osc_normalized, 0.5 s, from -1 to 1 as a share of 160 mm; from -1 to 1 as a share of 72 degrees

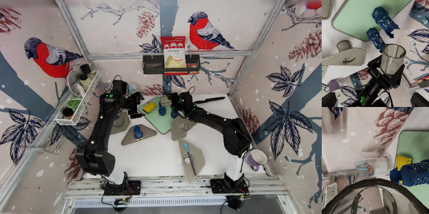R 492 15 219, 78 53 -34, -22 -27 -94, 76. L 364 179 301, 42 -56 -71, 88 6 47, 88. Camera -131 70 880, 65 1 -76, -1 -100 -2

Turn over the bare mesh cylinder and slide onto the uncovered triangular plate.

[-0.392, 0.352, -0.016, 0.203, 0.077, 0.152, -0.58, 0.000, 0.000, 0.000, 0.000, 0.000, 0.000, -1.00]
